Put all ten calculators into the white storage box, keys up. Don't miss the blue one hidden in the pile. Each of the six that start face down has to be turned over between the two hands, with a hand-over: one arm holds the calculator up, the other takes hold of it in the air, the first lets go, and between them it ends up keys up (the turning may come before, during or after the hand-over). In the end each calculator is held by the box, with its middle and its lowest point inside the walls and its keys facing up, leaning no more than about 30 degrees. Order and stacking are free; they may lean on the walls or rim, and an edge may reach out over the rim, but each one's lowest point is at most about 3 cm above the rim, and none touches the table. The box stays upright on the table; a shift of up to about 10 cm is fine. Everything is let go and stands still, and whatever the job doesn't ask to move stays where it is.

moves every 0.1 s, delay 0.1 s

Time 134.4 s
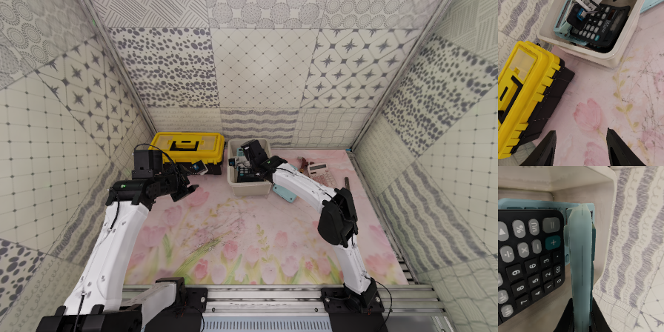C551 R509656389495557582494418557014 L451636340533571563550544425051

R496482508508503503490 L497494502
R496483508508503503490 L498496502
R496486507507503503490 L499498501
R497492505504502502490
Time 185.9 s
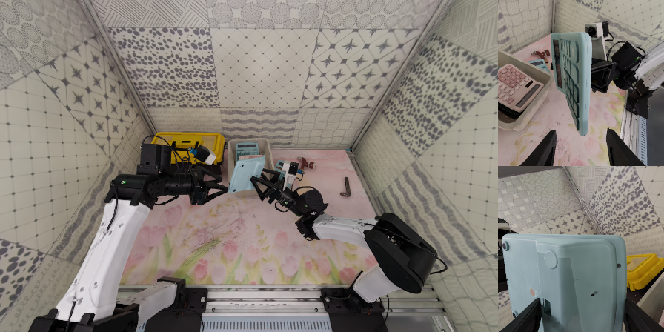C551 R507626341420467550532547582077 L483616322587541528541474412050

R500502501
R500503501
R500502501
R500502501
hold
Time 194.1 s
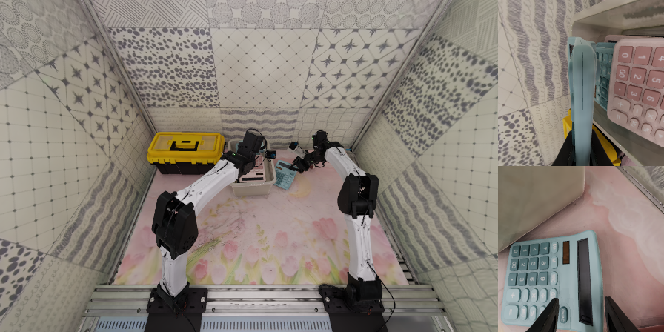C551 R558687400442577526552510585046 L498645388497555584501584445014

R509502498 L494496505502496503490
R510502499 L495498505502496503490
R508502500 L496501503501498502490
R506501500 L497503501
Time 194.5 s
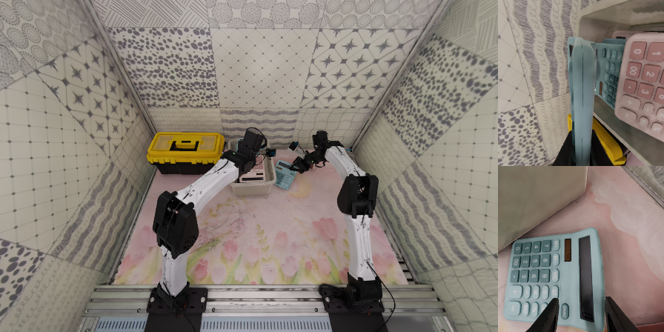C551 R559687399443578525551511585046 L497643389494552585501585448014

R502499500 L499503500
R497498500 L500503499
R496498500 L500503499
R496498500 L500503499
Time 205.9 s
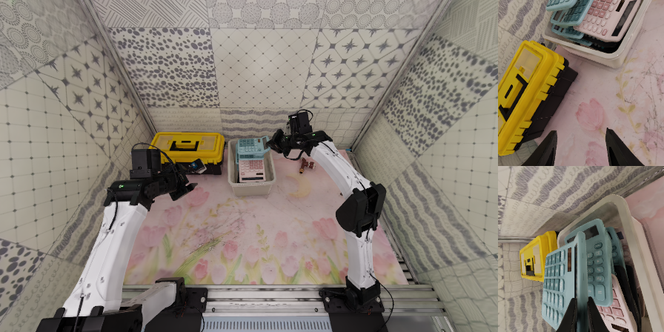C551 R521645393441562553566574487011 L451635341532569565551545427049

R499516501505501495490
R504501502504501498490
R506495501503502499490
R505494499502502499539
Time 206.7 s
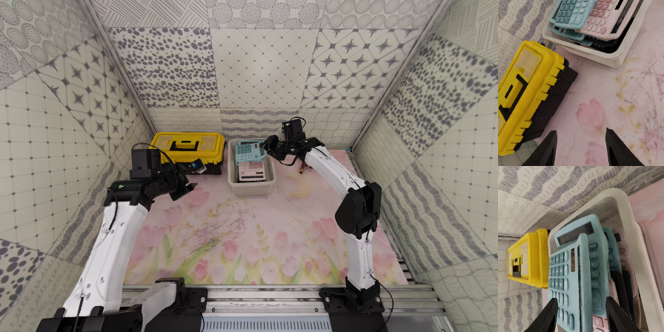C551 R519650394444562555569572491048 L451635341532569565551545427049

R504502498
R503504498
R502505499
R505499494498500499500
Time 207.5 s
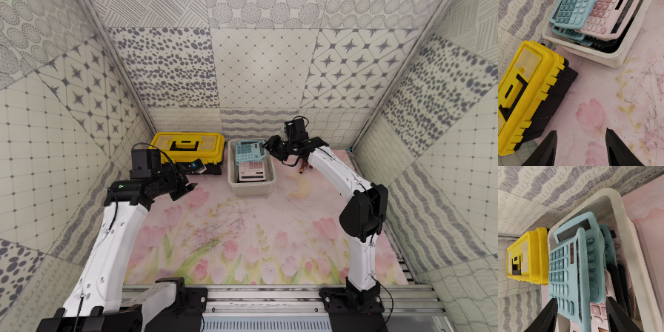C551 R522647390445563555571570489049 L451635341532569565551545427049

R510466490497500499500
R506462497500500501500
R503468501502499501500
R502491502
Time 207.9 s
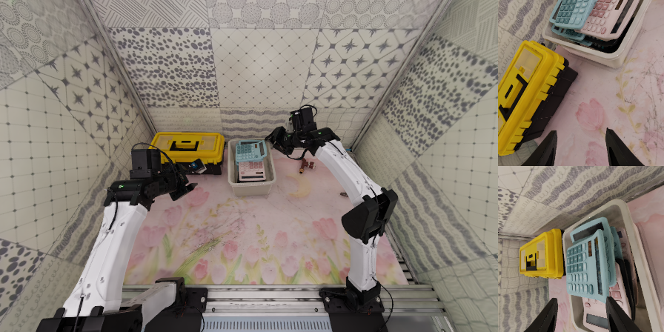C551 R523632388445561557570571492049 L451635341532569565551545427049

R502511503495499499500
R501524504493499498500
R501524506494499498500
R499520506495499499500
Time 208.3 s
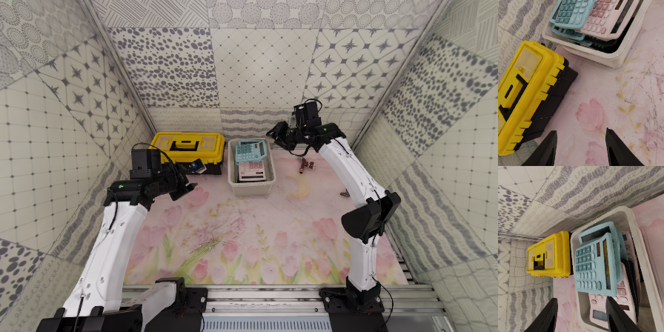C551 R524627387445560558569572493049 L451635341532569565551545427049

R499518506496499499500
R499515505496499499500
R499509503
hold
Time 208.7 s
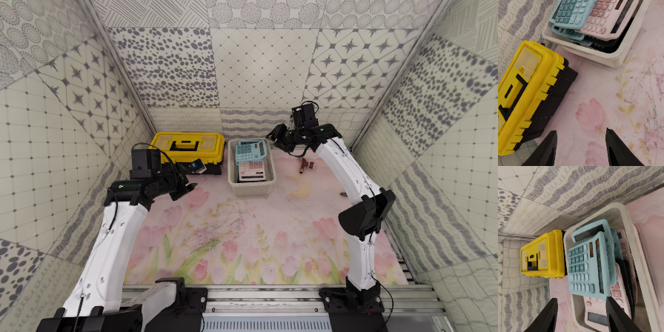C551 R524632389445563555571570490049 L451635341532569565551545427049

R499496499
R500496499
R500497500
R500498500
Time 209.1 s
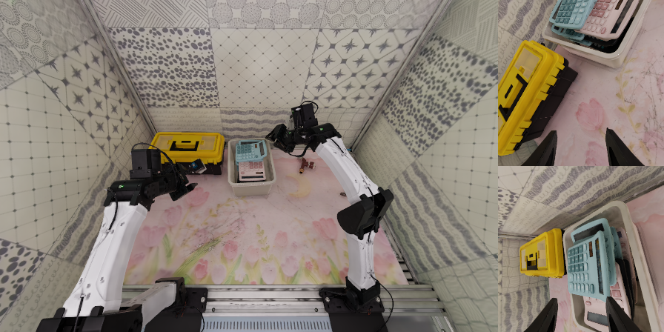C551 R524633389445563555570570490049 L451635341532569565551545427049

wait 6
R504492496505496496500
R508486492509491492500
R520482483516485484500
R532478475522480479500
R544481464525477474500
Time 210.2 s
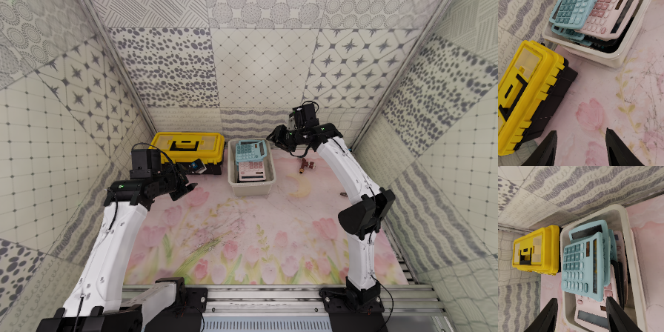C551 R527633387446565554577564502049 L451635341532569565551545427049

R548484461528475473500
R547492461528474471500
R545500462526473470500
R544504463525472470500
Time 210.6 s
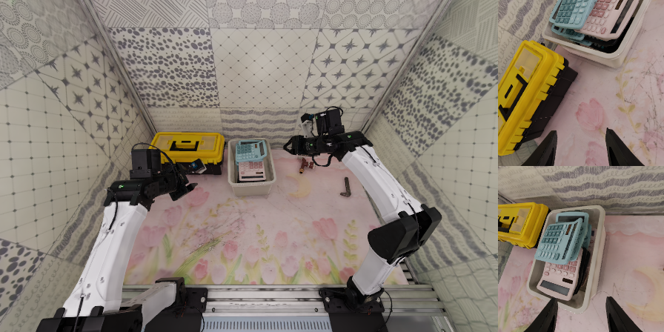C551 R543630374451567556587538531049 L451635341532569565551545427049

R544505462523472470500
R543505460522472469500
R542504459522472469500
R541506456520472469500
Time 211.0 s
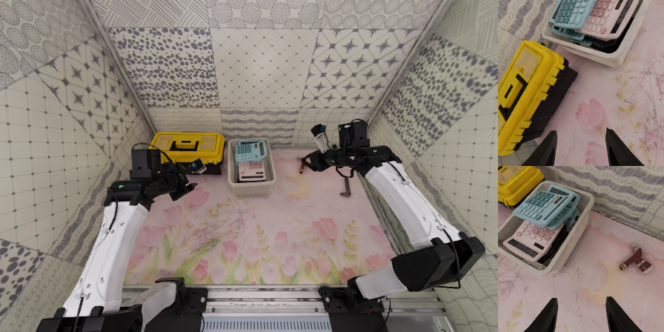C551 R559632362457568559582503557049 L451635341532569565551545427049

R542509455518472469500
R539510456515475471500
R537512457512478473500
R527511465507484480500
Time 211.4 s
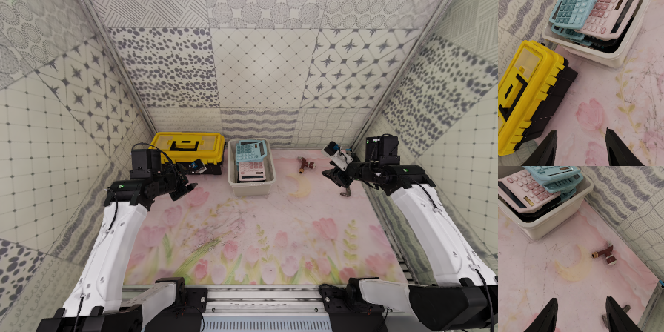C551 R575631350464568564564468570049 L451635341532569565551545427049

R520509473504490487500
R508509483500493493500
R501511488498496497500
R497511492497497500500
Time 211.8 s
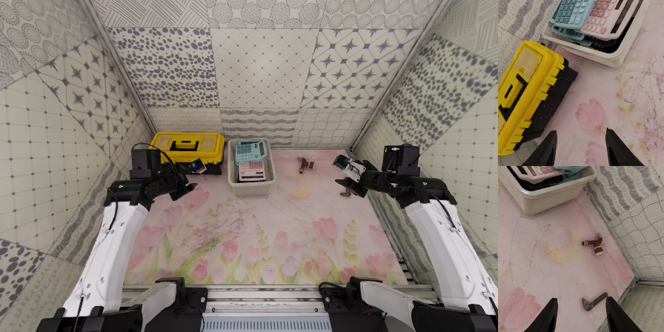C551 R583631344469568566552454572049 L451635341532569565551545427049

R496510493497498501500
R496509493497498502500
R496508493497499502500
R497507494497499502500
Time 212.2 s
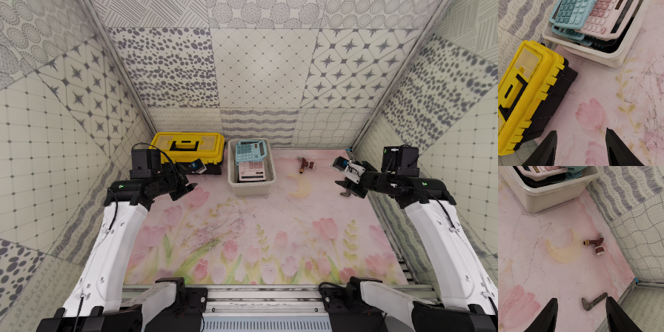C551 R583632343468569565550454573049 L451635341532569565551545427049

R498503496
R498501497
hold
hold
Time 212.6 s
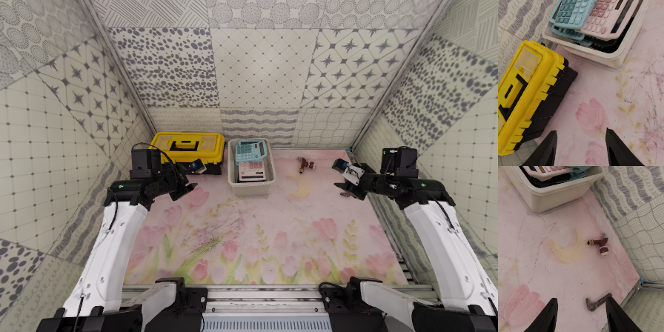C551 R582633342467570563550456575049 L451635341532569565551545427049

hold
hold
hold
hold
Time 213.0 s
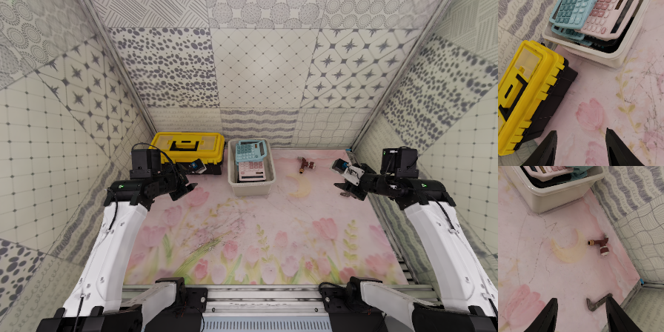C551 R582633342467570563550456575049 L451635341532569565551545427049

hold
hold
hold
hold
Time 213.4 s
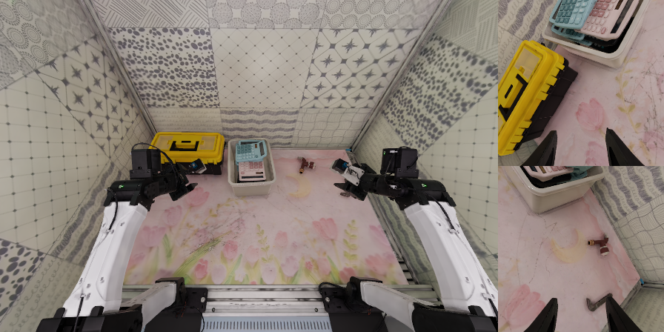C551 R582633342467570563550456575049 L451635341532569565551545427049

hold
hold
hold
hold
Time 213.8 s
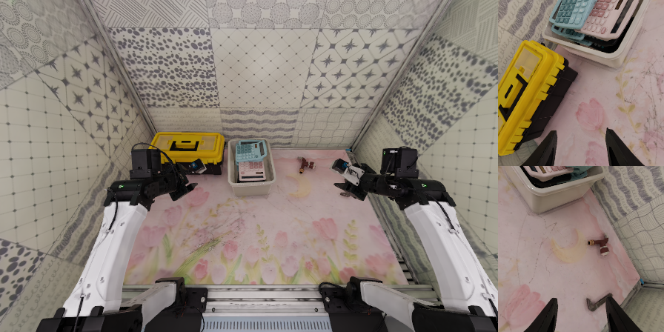C551 R582633342467570563550456575049 L451635341532569565551545427049

done
